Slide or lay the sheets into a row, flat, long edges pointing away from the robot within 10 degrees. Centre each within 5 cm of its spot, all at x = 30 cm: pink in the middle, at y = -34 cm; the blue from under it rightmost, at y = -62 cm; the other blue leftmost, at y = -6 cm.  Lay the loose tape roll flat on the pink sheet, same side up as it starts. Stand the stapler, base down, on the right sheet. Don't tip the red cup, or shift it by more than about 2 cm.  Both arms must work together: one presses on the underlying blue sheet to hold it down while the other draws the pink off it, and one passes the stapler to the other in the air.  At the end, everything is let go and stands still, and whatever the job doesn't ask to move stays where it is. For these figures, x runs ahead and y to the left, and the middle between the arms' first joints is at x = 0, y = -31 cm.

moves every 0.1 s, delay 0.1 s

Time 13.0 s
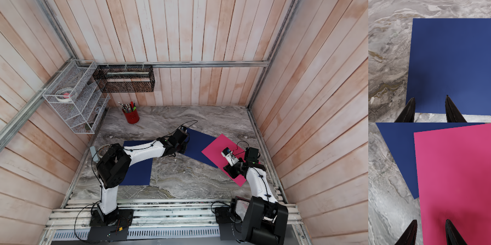C550 R557708343464582545583506556040 L495708383524580556592499461040

R495499489494493497500 L507512496496504501500
R495498491495494497500 L506512496496503501500
R496498492496495498500 L506511496496503501500
R497498492496495498500 L506511496497503501500
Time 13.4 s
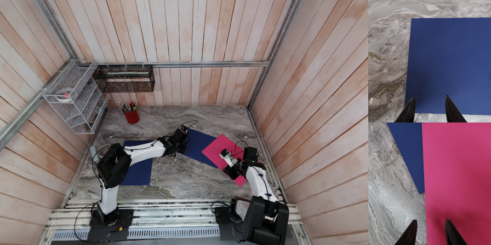C550 R556709340464585539580506560040 L496708383524580555592500460040

R498497494497496499500 L505510496497503500500
R498496496498497499500 L503506497
R498496497 L501503499
R498496498
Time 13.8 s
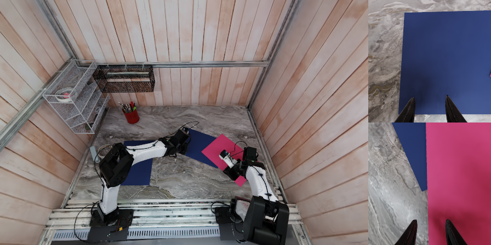C550 R556709339465586537578505562040 L497711381525582552591499458040

R497496498
R497495498
R498496498
R499497499
